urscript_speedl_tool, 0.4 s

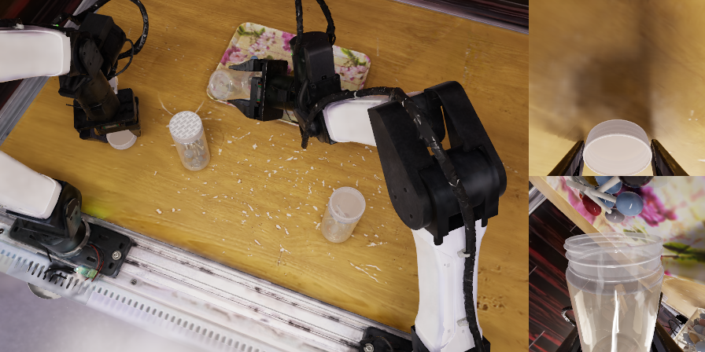R -53 654 491, -81 38 44, -9 67 -74, 55. L -272 717 424, 3 100 1, 98 -3 20, 55. Camera 735, 0 91 42, 100 0 0

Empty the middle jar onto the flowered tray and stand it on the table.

speedl(in_tool([-0.002, -0.004, 0.000, 0.00, -0.02, 0.00]), a=5) # right
rq_move(216) # right
speedl(in_tool([0.002, -0.002, 0.001, -0.01, 0.00, 0.01]), a=5) # left
rq_move(216) # left
